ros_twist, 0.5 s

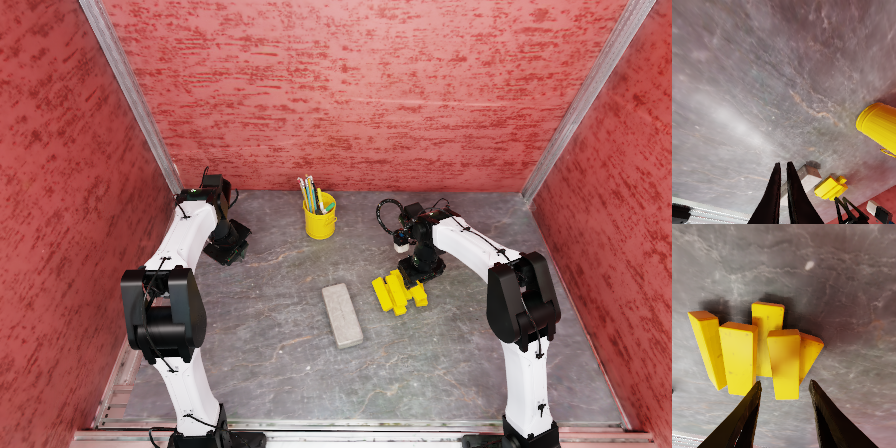R 384 -150 51, -1 0 -100, 44 -90 0, 46. L 404 303 131, 14 -11 -98, 81 -56 18, 5. Camera -103 68 888, 63 -1 -78, 1 -100 1

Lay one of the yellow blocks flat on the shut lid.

right_twist: {linear: {x: 0.007, y: 0.003, z: -0.012}, angular: {x: -0.01, y: 0.02, z: 0.01}}
right_gripper: {position: 0.046}
left_twist: {linear: {x: 0.000, y: 0.001, z: 0.001}, angular: {x: 0.00, y: 0.00, z: 0.00}}
left_gripper: {position: 0.003}
